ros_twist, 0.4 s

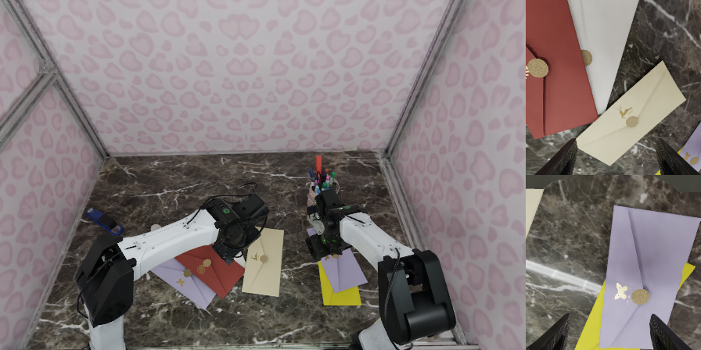R 289 -246 70, 15 1 -99, 37 -93 4, 76. L 287 6 113, 25 -5 -97, 65 -74 20, 74. Camera -106 -57 917, 63 -1 -78, -2 -100 0

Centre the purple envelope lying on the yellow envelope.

right_twist: {linear: {x: 0.001, y: 0.000, z: 0.000}, angular: {x: 0.00, y: 0.00, z: 0.00}}
right_gripper: {position: 0.077}
left_twist: {linear: {x: -0.045, y: 0.104, z: -0.018}, angular: {x: 0.19, y: 0.02, z: 0.17}}
left_gripper: {position: 0.077}
